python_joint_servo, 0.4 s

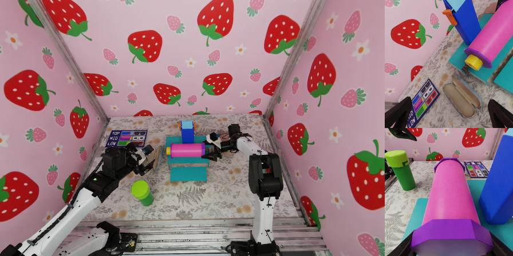R joints 10 125 92 -41 -73 -72, 412 -74 148, -6 96 -27, 100 7 0, 80. L joints -20 57 46 -17 1 38, 318 189 245, 83 -31 -47, -55 -64 -54, 96. Camera -77 -64 900, 64 6 -76, 7 -100 -2
right.servo_j([0.173, 2.176, 1.609, -0.710, -1.270, -1.264])
right.gripper.move(0.080)
left.servo_j([-0.349, 0.989, 0.806, -0.295, 0.014, 0.667])
left.gripper.move(0.096)

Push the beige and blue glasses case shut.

right.servo_j([0.173, 2.176, 1.616, -0.720, -1.273, -1.268])
right.gripper.move(0.038)
left.servo_j([-0.429, 1.200, 1.072, -0.711, -0.201, 0.157])
